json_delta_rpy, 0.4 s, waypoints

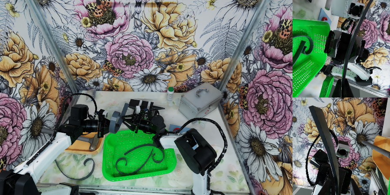R 329 74 231, 21 97 15, 3 15 -99, 28. L 279 102 245, 18 -95 -26, 26 -21 94, 4. Camera -117 -58 877, 68 2 -73, 2 -100 -1

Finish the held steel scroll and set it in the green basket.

{"right": {"position": {"x": 3.1, "y": 6.2, "z": 5.0}, "rotation": {"roll": -0.2, "pitch": -1.4, "yaw": 0.1}, "grip": 0.31}, "left": {"position": {"x": -0.2, "y": 0.1, "z": -0.3}, "grip": 0.00}}
